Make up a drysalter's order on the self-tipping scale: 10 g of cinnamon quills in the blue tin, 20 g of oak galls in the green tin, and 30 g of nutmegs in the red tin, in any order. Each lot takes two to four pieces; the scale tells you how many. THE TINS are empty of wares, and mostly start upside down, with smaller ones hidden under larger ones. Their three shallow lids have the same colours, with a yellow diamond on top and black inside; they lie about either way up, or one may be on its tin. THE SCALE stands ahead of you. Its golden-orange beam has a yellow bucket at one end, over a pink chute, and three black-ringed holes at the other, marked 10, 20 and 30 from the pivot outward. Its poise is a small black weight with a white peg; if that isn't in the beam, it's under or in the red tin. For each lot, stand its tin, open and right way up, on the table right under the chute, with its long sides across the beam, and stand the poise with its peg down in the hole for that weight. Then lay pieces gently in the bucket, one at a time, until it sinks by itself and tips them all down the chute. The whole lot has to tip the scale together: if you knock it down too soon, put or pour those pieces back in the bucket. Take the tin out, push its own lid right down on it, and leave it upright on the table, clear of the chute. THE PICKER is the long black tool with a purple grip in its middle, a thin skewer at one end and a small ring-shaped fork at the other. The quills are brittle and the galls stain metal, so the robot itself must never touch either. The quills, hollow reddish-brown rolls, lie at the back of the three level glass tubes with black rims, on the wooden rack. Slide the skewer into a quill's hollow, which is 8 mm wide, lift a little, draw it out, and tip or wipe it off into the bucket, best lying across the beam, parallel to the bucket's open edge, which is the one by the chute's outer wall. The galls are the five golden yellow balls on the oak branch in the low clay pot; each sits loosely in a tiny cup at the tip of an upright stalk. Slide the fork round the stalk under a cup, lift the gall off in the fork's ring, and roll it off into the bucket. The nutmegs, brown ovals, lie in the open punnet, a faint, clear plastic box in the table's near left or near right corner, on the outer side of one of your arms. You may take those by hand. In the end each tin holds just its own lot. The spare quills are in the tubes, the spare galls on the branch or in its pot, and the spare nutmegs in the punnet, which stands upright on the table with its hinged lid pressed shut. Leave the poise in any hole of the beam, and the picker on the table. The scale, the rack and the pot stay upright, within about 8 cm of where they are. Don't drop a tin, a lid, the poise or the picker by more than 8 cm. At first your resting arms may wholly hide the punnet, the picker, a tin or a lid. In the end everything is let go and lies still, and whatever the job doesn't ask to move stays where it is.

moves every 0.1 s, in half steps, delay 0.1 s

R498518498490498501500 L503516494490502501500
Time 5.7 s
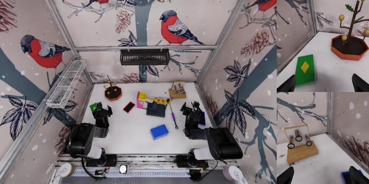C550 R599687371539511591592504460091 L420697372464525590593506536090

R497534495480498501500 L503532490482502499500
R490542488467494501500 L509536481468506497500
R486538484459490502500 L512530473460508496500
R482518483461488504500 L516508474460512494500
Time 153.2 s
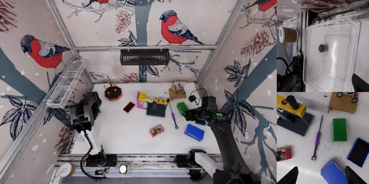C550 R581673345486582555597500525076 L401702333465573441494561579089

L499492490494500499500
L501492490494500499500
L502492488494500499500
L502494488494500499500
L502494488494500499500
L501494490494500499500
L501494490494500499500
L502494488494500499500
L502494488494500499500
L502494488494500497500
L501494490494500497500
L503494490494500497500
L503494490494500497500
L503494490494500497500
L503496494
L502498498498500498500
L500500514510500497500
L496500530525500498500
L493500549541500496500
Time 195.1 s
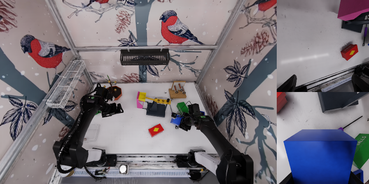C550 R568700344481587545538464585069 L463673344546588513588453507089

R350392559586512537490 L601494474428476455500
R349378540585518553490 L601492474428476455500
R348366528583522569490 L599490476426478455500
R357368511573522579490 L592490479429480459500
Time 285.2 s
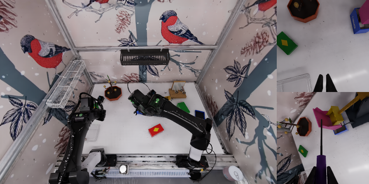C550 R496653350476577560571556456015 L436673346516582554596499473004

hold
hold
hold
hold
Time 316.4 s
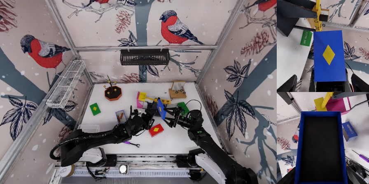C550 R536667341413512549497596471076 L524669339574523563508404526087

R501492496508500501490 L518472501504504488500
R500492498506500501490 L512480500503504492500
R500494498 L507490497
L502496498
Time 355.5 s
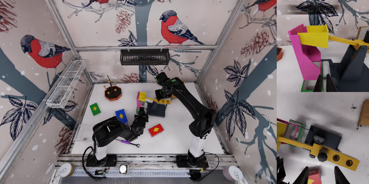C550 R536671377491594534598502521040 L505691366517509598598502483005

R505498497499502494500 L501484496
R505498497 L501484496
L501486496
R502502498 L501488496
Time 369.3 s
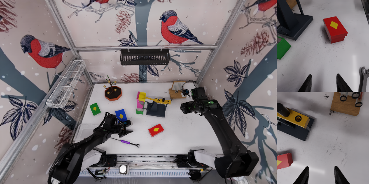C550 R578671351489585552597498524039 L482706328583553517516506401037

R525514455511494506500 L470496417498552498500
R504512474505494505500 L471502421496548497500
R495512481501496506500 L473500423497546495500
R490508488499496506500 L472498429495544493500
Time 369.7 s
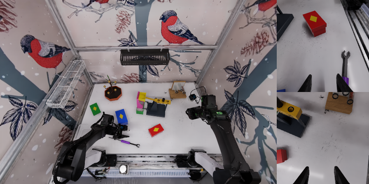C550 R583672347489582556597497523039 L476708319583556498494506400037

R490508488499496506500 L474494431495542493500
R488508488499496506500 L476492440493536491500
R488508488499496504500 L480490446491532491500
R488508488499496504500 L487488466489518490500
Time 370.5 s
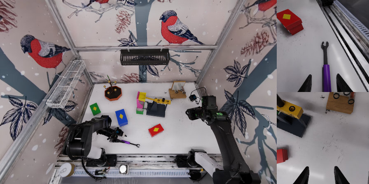C550 R582673346487582556597499524039 L471711312581554478472504404037

R497504493 L499484490490498497500
R499502496 L499484490490498497500
R499504496 L499484490490498497500
R499502496 L501484490490498497500
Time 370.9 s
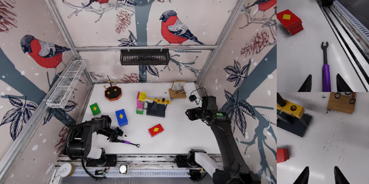C550 R582673346487582556597499524039 L471711312581554478472503404037

R498502498 L501488492492498497500
L503490494494498497500
L502492498
L502494500
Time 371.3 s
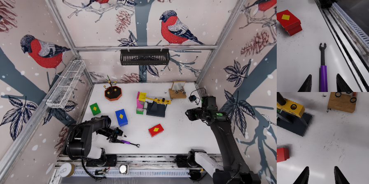C550 R582673346487582555597500524039 L471710311582552476473499404037

L502496502
hold
hold
hold
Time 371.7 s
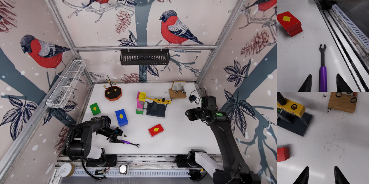C550 R581673346486582555597500524039 L471709311582552476473499404037

hold
L503506508506500501500
L506510517510500499500
L511534522514498498500
L517556523514498498500
L519572507506500499500
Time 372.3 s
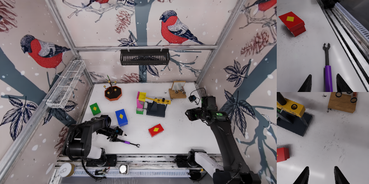C550 R582673346487582555597500524039 L472712314583552481474505404037

L519576495500502500500
L512558488496500501500
L507542479492502501500
L504524484494500501500
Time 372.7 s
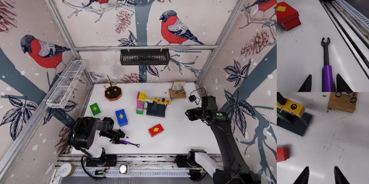C550 R582673346487582555597499524039 L474721311582552478473502404037

L504516488
L503510490
L502508488
L502508488
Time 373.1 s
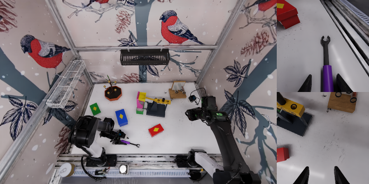C550 R582673346487582555597499524039 L474722312582552478473502404037

L502508486
L501508490
L501506494
hold
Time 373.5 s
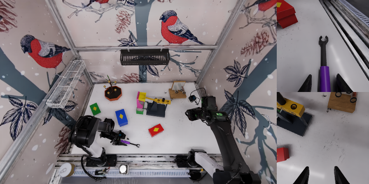C550 R582673346487582555597499524039 L474723310582552477473500404037

hold
hold
hold
L500500498500502500470
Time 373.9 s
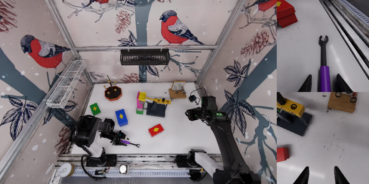C550 R582673346487582555597499524039 L474723310582552477473500404037

L500500498500502500470
L500500500500500500485
L498498500500500500493
L498500500500500500493
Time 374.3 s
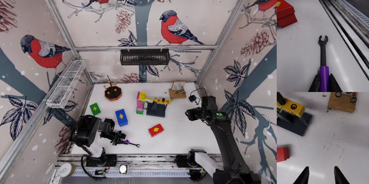C550 R582673346487582555597499524039 L474723310582552477473500404015

L500500500500500500493
L500500500
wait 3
L497494493494500501490
L496490485490500503490
L496466485488498502490
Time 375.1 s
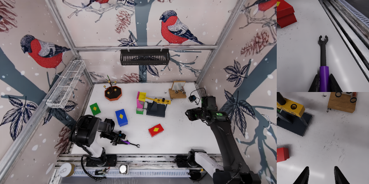C550 R582673346487582555597499524039 L474723309582551475473497404015

L497444490488498502490
L493432521495484503490
L489434547497472504490
L474442583495448505490
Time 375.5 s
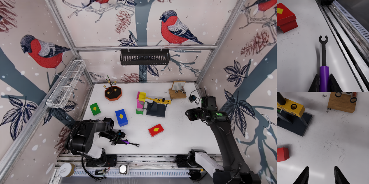C550 R582673346487582555597499524039 L473714311583552479478497403015

L464450610495432505490
L450448632495420505490
L440446645499414506490
L432440650501412506490
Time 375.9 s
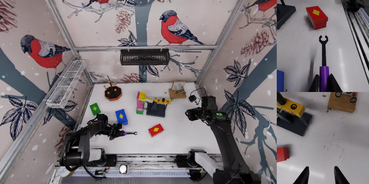C550 R582673346487582555597499524039 L467707326584553509514494401015

L425440651505410507490
L419436652505408509490
L411430655507406509490
L406420658511400508490
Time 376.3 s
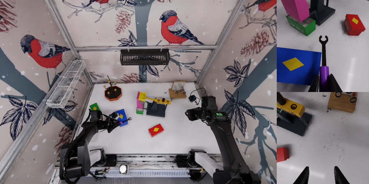C550 R582673346487582555597499524039 L458700344572556540553492415015

L400412661515396506490
L396406657519394505490
L392400656523392505490
L397400649523396505490
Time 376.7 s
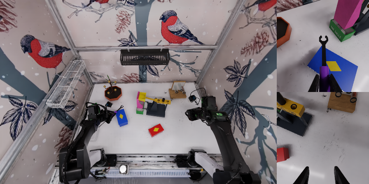C550 R582673346487582555597499524039 L446693362546559566585494447015

L400404641524398503490
L411408626526410504490
L423410614526420504490
L441416600526440504490
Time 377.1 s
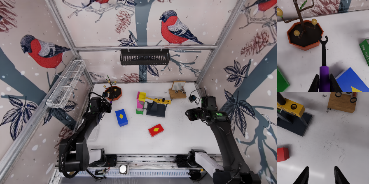C550 R582673346487582555597499524039 L437687379516560578598497482015

L456420593526456504490
L470428582526472504490
L481436576523482505490
L485440560523488505490
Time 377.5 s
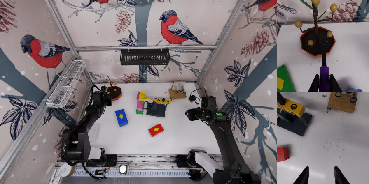C550 R582673346487582555597499524039 L434684388506560580600498494015

L487442547524490503490
L485442534524490503490
L485442532524490503490
L485442532524490503490
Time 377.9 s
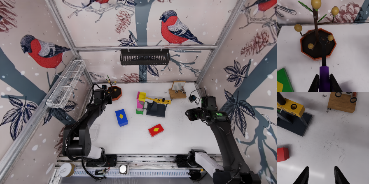C550 R582673346487582555597499524039 L435684390506560580600498494015

L485442532524490503490
L488446529522490503490
L491460521518492503490
L496476512512496502490
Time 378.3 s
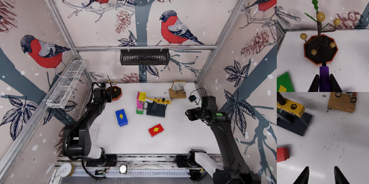C550 R582673346487582555597499524039 L433679394501554584600500498015

L499488506506498501490
L500494502
hold
hold
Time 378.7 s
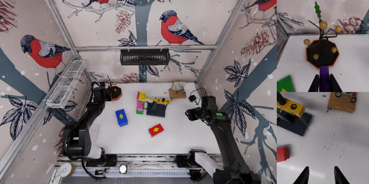C550 R582673346487582555597499524039 L433677395500551586600500500015

hold
L502500500
L502500502
L501500510
L500502516
L499508520
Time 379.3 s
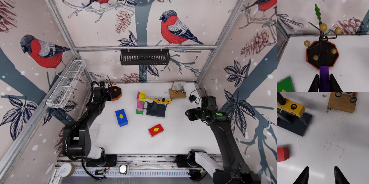C550 R582673346487582555597499524039 L433675396500550586600500500015

L499512520
L499512520
L499508522
L499508518
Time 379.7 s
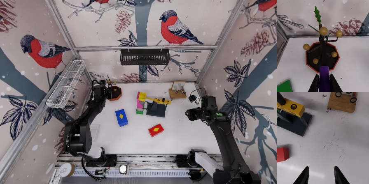C550 R582673346487582555597499524039 L433676399500551586600500500015

L500508514
L499510508
L499510504
L500510502
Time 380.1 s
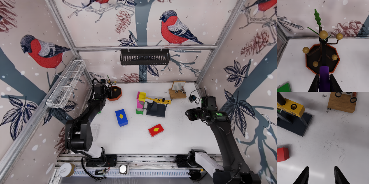C550 R582673346487582555597499524039 L433676401500551586600500500015

L500512500
L498512500
L498510500
L500510500
L500508500
L500506500
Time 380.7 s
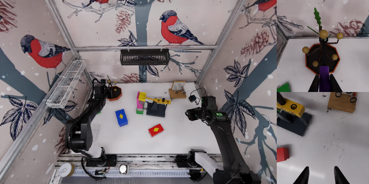C550 R582673346487582555597499524039 L433677401500551586600500500015

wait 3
L500500500
L500498500
L500494498
L500488500502500500490
L500484498
L500480498504500499490
L498476498
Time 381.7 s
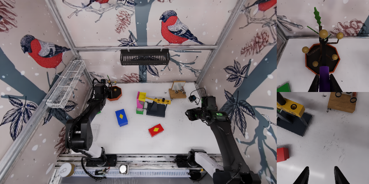C550 R582673346487582555597499524039 L433676401500551586600500500015

L498472498506500499490
L500466498508500499490
L503460496510502499490
L503458496510502499490
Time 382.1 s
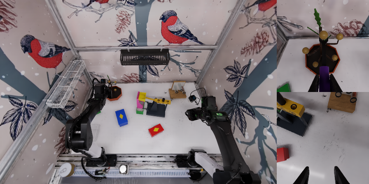C550 R582673346487582555597499524039 L433676402500551586600500500015

L503454496512500500490
L503456496510500499490
L503460494510500499490
L498464484510500499490
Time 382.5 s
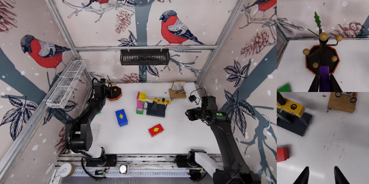C550 R582673346487582555597499524039 L433674402500550587600500500015

L498468471508500499490
L500474462508500501490
L502486456
L501496466
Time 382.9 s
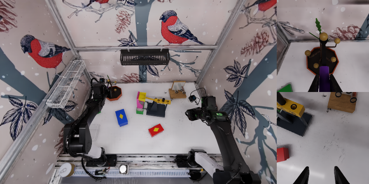C550 R582673346487582555597499524039 L433671398500547588600500500015

L499498478
L498498486
L498498488
L500498488
L500496488
